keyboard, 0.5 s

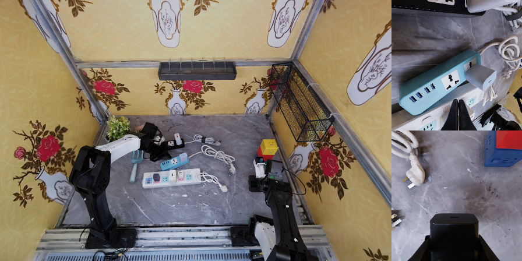R 272 792 348, -2 87 49, 100 2 2, 48. L -152 798 492, 57 82 8, 81 -57 14, 0. Camera 882, -1 76 65, 100 1 0

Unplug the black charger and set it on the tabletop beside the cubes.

R> d59 f16 s6 k5 e4 l1 x43 L> w1
